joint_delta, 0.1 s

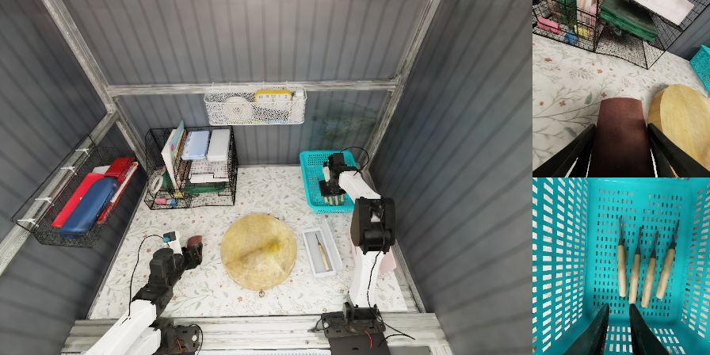R joints -5 119 95 -44 0 -5, 487 -336 82, 37 -2 -93, 1 -100 2, 25. L joints -11 49 11 7 0 -21, 278 244 86, 83 -18 -52, 0 -95 32, 66. Camera -100 -36 899, 65 -3 -76, -8 -100 -3

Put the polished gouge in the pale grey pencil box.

R497519495532494505501 L500500500500500500484
